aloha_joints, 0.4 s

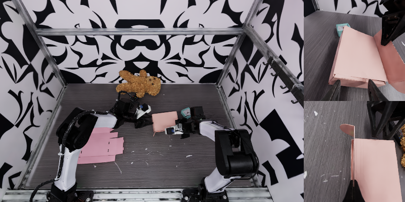R joints 3 93 45 -15 -40 -96, 327 -178 73, 31 65 -69, 85 14 51, 1. L joints -30 125 72 20 47 25, 392 -59 70, 11 -91 -40, -99 -15 5, 45. Camera -120 -52 878, 63 -2 -78, -1 -100 1
[-0.522, 2.189, 1.248, 0.347, 0.825, 0.432, 0.48, 0.060, 1.617, 0.783, -0.264, -0.690, -1.684, 0.01]

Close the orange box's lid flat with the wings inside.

[-0.496, 2.137, 1.214, 0.338, 0.870, 0.469, 0.47, 0.051, 1.619, 0.788, -0.256, -0.670, -1.667, 0.00]
